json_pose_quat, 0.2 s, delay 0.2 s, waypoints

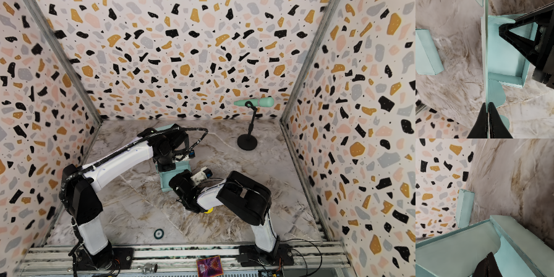R 336 12 71, 92 12 -38, -32 -35 -88, 0. L 320 87 170, 33 9 -94, -92 -20 -34, 1. Camera -142 -67 858, 66 -3 -75, -2 -100 1
{"right": {"position": [0.336, 0.012, 0.071], "rotation": [0.355, -0.703, 0.444, -0.427], "gripper": 0.000}, "left": {"position": [0.320, 0.087, 0.170], "rotation": [0.141, -0.769, 0.615, -0.102], "gripper": 0.001}}

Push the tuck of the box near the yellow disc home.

{"right": {"position": [0.337, 0.010, 0.076], "rotation": [0.363, -0.703, 0.441, -0.423]}, "left": {"rotation": [0.138, -0.768, 0.617, -0.104], "gripper": 0.000}}
